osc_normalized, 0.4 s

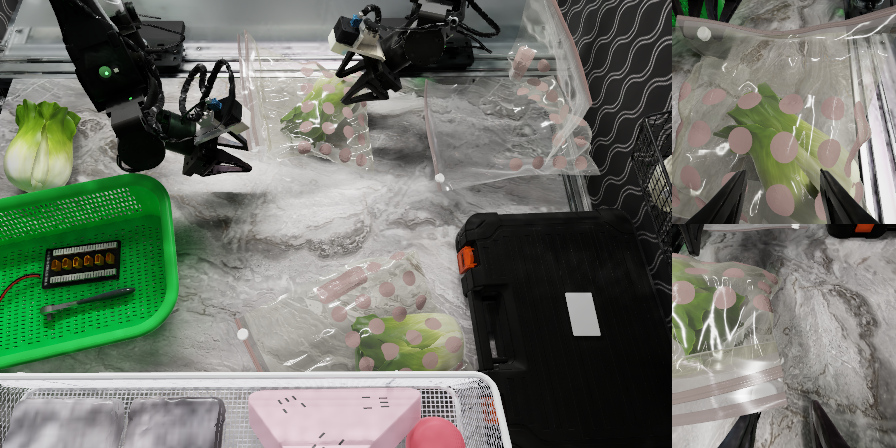R 290 -39 88, -1 79 -61, 100 1 0, 39. L 147 137 96, 13 -78 -62, -99 -16 0, 58. Camera 677 113 716, -38 0 -92, 1 100 0

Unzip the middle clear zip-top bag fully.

[0.012, -0.027, 0.009, -0.002, 0.006, -0.018, 0.14, 0.001, 0.001, -0.001, 0.002, -0.008, 0.000, -0.24]
